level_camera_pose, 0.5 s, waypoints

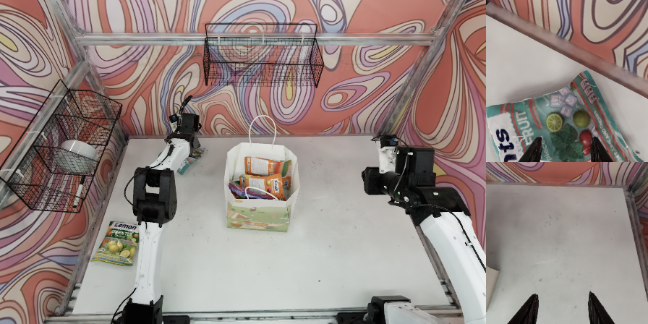R 358 606 457, 0 65 76, 100 -1 1, 39. L -245 802 754, -35 70 62, 86 -2 51, 39. Camera 880, 0 77 64, 100 0 0
R590651364500565576600499501039 L439700439465570562586498551039

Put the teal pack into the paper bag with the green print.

R590651364500565576600499501040 L438704438461571559585502553040
